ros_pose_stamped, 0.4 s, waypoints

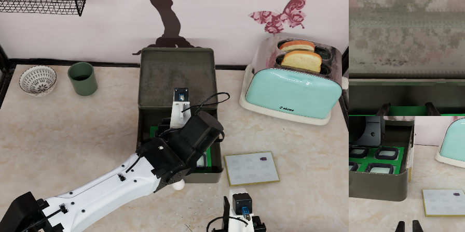R 218 -126 191, 94 11 -32, 12 -99 1, 10. L 417 -22 192, 83 1 -55, 1 -100 0, 32. Camera 5 0 867, 54 -1 -84, 1 -100 2
right_pose: {position: {x: 0.2181, y: -0.1257, z: 0.1908}, orientation: {x: -0.809, y: -0.051, z: -0.584, w: 0.029}}
right_gripper: {position: 0.0101}
left_pose: {position: {x: 0.4175, y: -0.0219, z: 0.1921}, orientation: {x: -0.881, y: -0.006, z: -0.474, w: 0.001}}
left_gripper: {position: 0.0318}

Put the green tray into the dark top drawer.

right_pose: {position: {x: 0.2180, y: -0.1254, z: 0.1908}, orientation: {x: -0.810, y: -0.051, z: -0.584, w: 0.030}}
right_gripper: {position: 0.0092}
left_pose: {position: {x: 0.4175, y: -0.0218, z: 0.1911}, orientation: {x: -0.881, y: -0.006, z: -0.474, w: 0.001}}
left_gripper: {position: 0.0547}
